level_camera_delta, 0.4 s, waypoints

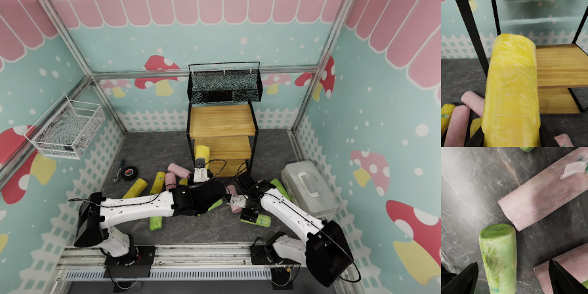R 109 812 312, -6 99 13, 26 -11 96, 79. L -88 649 409, -4 32 94, 100 4 3, 43. Camera 893, -1 77 64, 100 2 0

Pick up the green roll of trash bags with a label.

R499501488488497507501 L507491507501499497457
